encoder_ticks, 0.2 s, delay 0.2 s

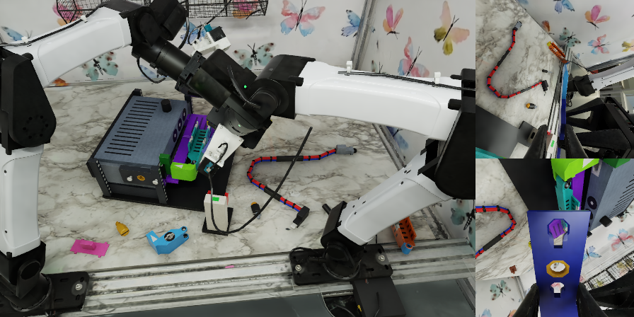R joints 59 68 61 -51 32 -96, 220 -103 229, 68 13 -72, 37 79 49, 40. L joints -38 118 115 -62 55 3, 279 -88 262, -32 -79 -53, -66 -21 72, 20. Camera -307 -70 685, 69 -6 -72, -10 -100 -1
2723,2818,2744,1463,2409,957,40,1620,3389,3357,1343,2677,2078,20

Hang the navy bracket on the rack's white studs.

2726,2817,2744,1490,2399,945,0,1588,3392,3340,1397,2670,2054,19
